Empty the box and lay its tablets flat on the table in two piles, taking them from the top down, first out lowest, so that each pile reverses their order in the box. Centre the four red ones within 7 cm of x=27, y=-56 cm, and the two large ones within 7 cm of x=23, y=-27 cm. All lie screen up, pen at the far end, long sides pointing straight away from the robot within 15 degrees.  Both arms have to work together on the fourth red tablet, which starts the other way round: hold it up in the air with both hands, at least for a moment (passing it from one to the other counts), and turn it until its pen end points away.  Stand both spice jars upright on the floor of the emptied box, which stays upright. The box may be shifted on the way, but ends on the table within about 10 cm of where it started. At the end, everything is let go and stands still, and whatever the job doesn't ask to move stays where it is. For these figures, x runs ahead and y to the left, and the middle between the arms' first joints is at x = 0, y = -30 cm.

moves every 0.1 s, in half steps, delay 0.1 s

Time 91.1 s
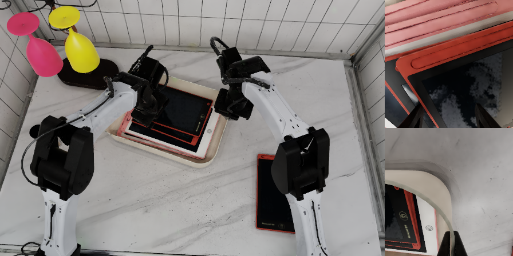C565 R531703355493600501594507466003 L475710362513596524551473581059

R493504482492494502499 L509510546512500501500
R495506482492494502498 L511508549514502501500
R495508482492494502498 L515504553518502499500
R495508482492494502498 L515502555520502499500
R495508482492494502498 L515504557514496497500
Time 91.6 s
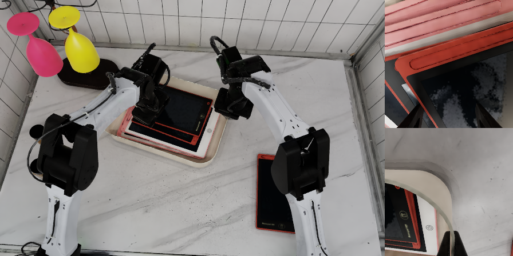C565 R530702355493600501594507466003 L475710362512597520552476582060

R495508482492494502498 L513506559508490496500
R495508482492496502498 L513506559508488496500
R495508482492496502498 L513506559512486493500
R495508482492496502498 L513504557516490491500
R495508482492496502498 L513504557520492491500
